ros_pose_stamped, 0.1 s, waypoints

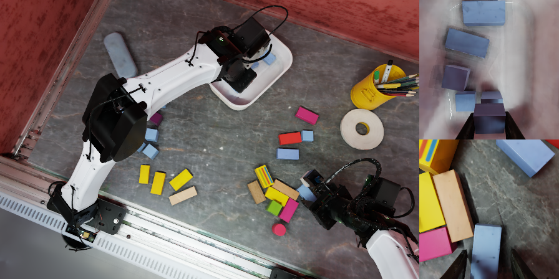R 241 -251 19, 20 41 -89, 89 -46 -1, 45. L 480 48 66, 31 -15 -94, -43 -90 1, 29. Camera 125 13 786, 21 7 -97, 35 -94 1
right_pose: {position: {x: 0.2412, y: -0.2506, z: 0.0192}, orientation: {x: -0.830, y: -0.505, z: -0.200, w: 0.127}}
right_gripper: {position: 0.0455}
left_pose: {position: {x: 0.4796, y: 0.0481, z: 0.0660}, orientation: {x: 0.961, y: -0.214, z: 0.173, w: 0.042}}
left_gripper: {position: 0.0293}

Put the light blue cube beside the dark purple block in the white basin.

right_pose: {position: {x: 0.2428, y: -0.2520, z: 0.0159}, orientation: {x: -0.832, y: -0.502, z: -0.199, w: 0.127}}
right_gripper: {position: 0.0172}
left_pose: {position: {x: 0.4774, y: 0.0496, z: 0.0571}, orientation: {x: 0.962, y: -0.214, z: 0.164, w: 0.039}}
left_gripper: {position: 0.0423}
